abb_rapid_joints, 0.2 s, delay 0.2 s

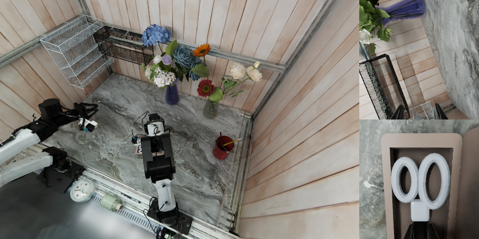R joints 34 110 70 -47 -14 -77, 264 -78 20, -11 23 -97, 93 36 -2, 13. L joints 0 41 23 -2 20 112, 290 248 201, 88 -35 -32, -19 35 -92, 32. Camera -42 -363 860, 54 21 -82, 38 -93 1
T_ROB_R: MoveAbsJ [34.1,110.2,69.5,-46.8,-13.9,-77.0], vmax, fine, tool0;
T_ROB_R: g_MoveTo 13.3;
T_ROB_L: MoveAbsJ [0.4,40.8,23.4,-2.5,20.5,112.3], vmax, fine, tool0;
T_ROB_L: g_MoveTo 32.0;

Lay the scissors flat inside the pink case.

T_ROB_R: MoveAbsJ [34.3,107.4,73.4,-53.1,-13.0,-76.4], vmax, fine, tool0;
T_ROB_R: g_MoveTo 30.3;
T_ROB_L: MoveAbsJ [-3.1,41.8,24.6,-4.1,16.6,109.1], vmax, fine, tool0;
T_ROB_L: g_MoveTo 45.8;
